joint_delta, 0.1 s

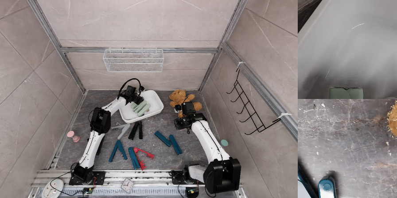R joints 7 72 59 -53 -3 -8, 286 -265 150, 39 11 -92, 26 -96 0, 30. L joints -23 147 124 -23 15 14, 584 -1 58, 51 -51 -69, -70 -72 1, 27. Camera -114 -56 884, 65 -1 -76, -1 -100 1

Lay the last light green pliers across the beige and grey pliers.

R500500500500500500499 L504506501509498500489
